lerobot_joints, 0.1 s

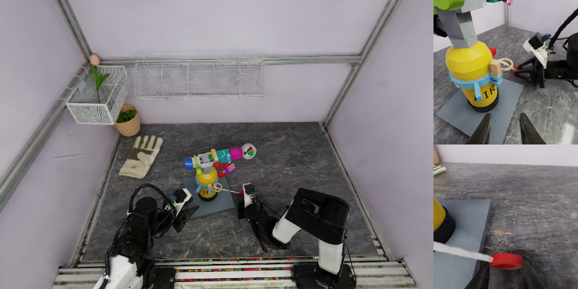R joints 56 111 24 61 37 19, 294 -52 42, 90 25 -36, 25 -97 -4, 37. L joints -18 30 13 -6 30 14, 204 142 165, 58 -74 -34, -79 -62 -2, 30. Camera -110 67 878, 63 -2 -77, -2 -100 0
{"right_j1.pos": 55.7, "right_j2.pos": 111.4, "right_j3.pos": 24.3, "right_j4.pos": 61.0, "right_j5.pos": 36.7, "right_j6.pos": 18.8, "right_grip.pos": 40, "left_j1.pos": -17.6, "left_j2.pos": 30.1, "left_j3.pos": 12.9, "left_j4.pos": -5.5, "left_j5.pos": 30.1, "left_j6.pos": 13.5, "left_grip.pos": 33}

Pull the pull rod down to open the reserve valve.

{"right_j1.pos": 55.7, "right_j2.pos": 111.4, "right_j3.pos": 24.3, "right_j4.pos": 61.0, "right_j5.pos": 36.7, "right_j6.pos": 18.8, "right_grip.pos": 0, "left_j1.pos": -18.2, "left_j2.pos": 30.3, "left_j3.pos": 13.4, "left_j4.pos": -5.3, "left_j5.pos": 28.8, "left_j6.pos": 13.2, "left_grip.pos": 33}
